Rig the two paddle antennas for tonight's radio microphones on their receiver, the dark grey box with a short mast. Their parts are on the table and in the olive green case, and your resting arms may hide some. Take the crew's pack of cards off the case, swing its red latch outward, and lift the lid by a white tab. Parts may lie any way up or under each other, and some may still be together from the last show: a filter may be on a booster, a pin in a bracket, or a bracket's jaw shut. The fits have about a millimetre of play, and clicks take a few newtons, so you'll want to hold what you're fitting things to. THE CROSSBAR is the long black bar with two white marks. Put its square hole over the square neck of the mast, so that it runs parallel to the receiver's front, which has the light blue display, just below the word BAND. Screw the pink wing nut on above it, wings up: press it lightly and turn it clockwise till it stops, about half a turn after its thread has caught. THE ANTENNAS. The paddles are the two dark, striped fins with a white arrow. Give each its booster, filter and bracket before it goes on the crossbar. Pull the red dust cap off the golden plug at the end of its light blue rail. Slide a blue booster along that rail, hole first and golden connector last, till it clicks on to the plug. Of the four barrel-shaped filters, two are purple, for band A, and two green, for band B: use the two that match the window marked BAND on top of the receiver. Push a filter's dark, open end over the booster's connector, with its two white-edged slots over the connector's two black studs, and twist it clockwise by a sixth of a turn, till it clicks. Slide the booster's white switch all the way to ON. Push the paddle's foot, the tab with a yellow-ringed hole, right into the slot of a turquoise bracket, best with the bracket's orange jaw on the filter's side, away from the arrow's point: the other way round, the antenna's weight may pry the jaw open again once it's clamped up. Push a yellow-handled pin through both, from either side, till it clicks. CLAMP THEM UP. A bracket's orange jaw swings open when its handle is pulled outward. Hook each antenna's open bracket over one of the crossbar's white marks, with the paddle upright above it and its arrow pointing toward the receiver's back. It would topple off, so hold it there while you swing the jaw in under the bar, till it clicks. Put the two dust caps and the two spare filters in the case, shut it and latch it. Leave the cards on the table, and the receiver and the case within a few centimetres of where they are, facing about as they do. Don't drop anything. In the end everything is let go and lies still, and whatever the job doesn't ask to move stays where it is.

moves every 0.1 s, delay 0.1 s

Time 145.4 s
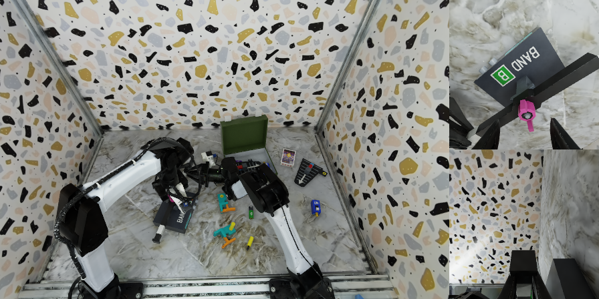C551 R461697384401499513499600499016 L455687351495600501421497439050

R496501491499493500490
R496501491499494500490
R497501492499495500490
R498501492499496500490
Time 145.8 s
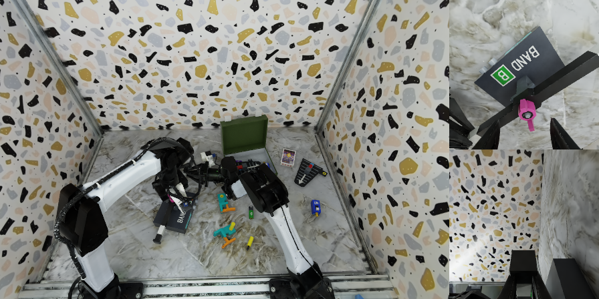C551 R461697384401499512499600499016 L455687351495600501421497439050

R498501492499496500490
R498501493499496500490
R498501493499497500490
R499501493499497500490
R499501494
